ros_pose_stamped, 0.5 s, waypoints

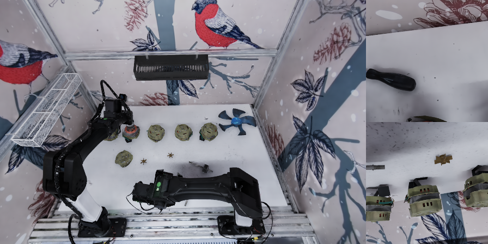R 181 4 161, 76 -8 -65, 20 97 13, 64. L 500 244 204, 78 -2 -62, -9 -99 -8, 7. Camera -121 -56 880, 64 0 -77, -2 -100 -1
right_pose: {position: {x: 0.1813, y: 0.0036, z: 0.1612}, orientation: {x: 0.120, y: 0.899, z: 0.014, w: 0.421}}
right_gripper: {position: 0.0643}
left_pose: {position: {x: 0.4996, y: 0.2435, z: 0.2040}, orientation: {x: -0.898, y: 0.056, z: -0.436, w: 0.016}}
left_gripper: {position: 0.0075}

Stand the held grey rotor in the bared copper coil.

right_pose: {position: {x: 0.1814, y: 0.0037, z: 0.1612}, orientation: {x: 0.120, y: 0.899, z: 0.014, w: 0.421}}
right_gripper: {position: 0.0636}
left_pose: {position: {x: 0.4959, y: 0.2439, z: 0.1916}, orientation: {x: -0.901, y: 0.059, z: -0.429, w: 0.016}}
left_gripper: {position: 0.0000}
